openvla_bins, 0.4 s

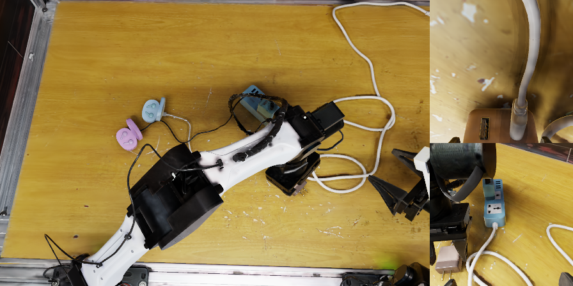R 326 46 653, -64 -54 55, 73 -64 23, 73. L 179 89 780, 22 52 83, 69 -68 24, 56. Camera 793, -1 -33 -95

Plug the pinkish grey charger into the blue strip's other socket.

128 128 128 128 128 128 195 128 128 128 128 128 128 149
